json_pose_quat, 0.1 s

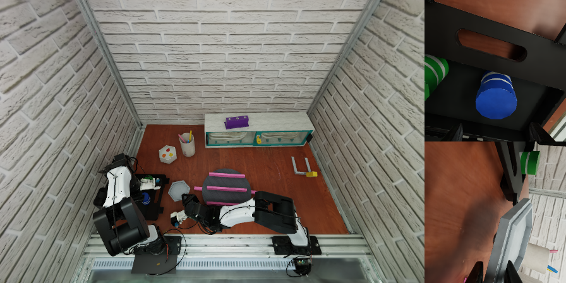R 192 198 60, 67 60 -44, 31 32 90, 18. L 196 406 94, 1 2 -100, -97 -25 -2, 63. Camera -117 65 879, 63 0 -78, 0 -100 0
{"right": {"position": [0.192, 0.198, 0.060], "rotation": [0.223, 0.332, 0.782, 0.478], "gripper": 0.018}, "left": {"position": [0.196, 0.406, 0.094], "rotation": [0.011, -0.792, 0.611, 0.001], "gripper": 0.063}}

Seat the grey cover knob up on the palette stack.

{"right": {"position": [0.190, 0.199, 0.095], "rotation": [0.238, 0.328, 0.751, 0.522], "gripper": 0.000}, "left": {"gripper": 0.064}}
